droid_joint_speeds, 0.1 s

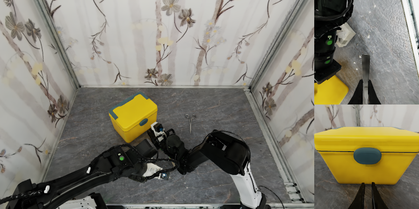R joints 52 125 51 65 11 2, 350 100 82, 74 66 -16, 66 -75 0, 12. L joints -53 63 45 -49 0 55, 149 105 121, 25 -31 -92, -89 29 -34, 9. Camera -137 79 879, 64 -1 -77, -1 -100 1

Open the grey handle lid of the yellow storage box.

[-0.01, 0.17, 0.38, -0.21, 0.01, 0.00, 0.87, 0.00, 0.00, 0.00, 0.00, 0.00, 0.00, 0.96]
